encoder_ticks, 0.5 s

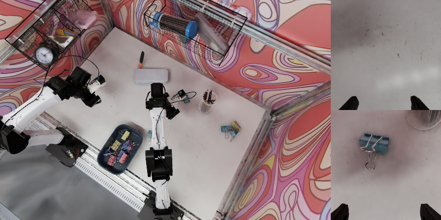R joints 36 130 111 -56 27 58, 453 -75 84, 47 -23 -85, -45 -89 0, 78. L joints -3 75 61 -61 3 12, 265 279 137, 27 -8 -96, -26 -97 1, 56. Camera 156 -215 1037, 26 16 -95, 53 -85 0
2454,3522,3313,1415,2352,2707,78,2009,2896,2746,1349,2082,2184,56

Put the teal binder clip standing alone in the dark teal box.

2430,3590,3435,1401,2367,2704,80,2009,2896,2746,1349,2082,2184,57
